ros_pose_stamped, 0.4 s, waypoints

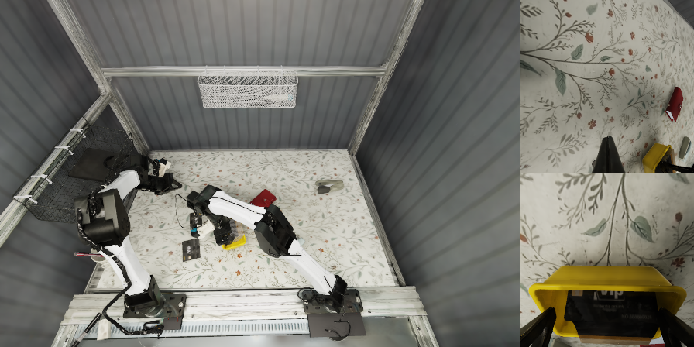R 251 74 56, 1 -15 -99, 96 28 -3, 94. L 450 296 99, 39 -56 -73, -2 -80 60, 0. Camera -124 -59 886, 63 -1 -78, -2 -100 -1
right_pose: {position: {x: 0.2505, y: 0.0742, z: 0.0560}, orientation: {x: 0.596, y: 0.800, z: -0.057, w: 0.048}}
right_gripper: {position: 0.0941}
left_pose: {position: {x: 0.4496, y: 0.2957, z: 0.0992}, orientation: {x: 0.930, y: 0.054, z: 0.190, w: 0.311}}
left_gripper: {position: 0.0000}

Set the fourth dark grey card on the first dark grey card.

right_pose: {position: {x: 0.2511, y: 0.0753, z: 0.0542}, orientation: {x: 0.597, y: 0.800, z: -0.039, w: 0.047}}
right_gripper: {position: 0.0945}
left_pose: {position: {x: 0.4493, y: 0.2957, z: 0.0993}, orientation: {x: 0.930, y: 0.055, z: 0.189, w: 0.311}}
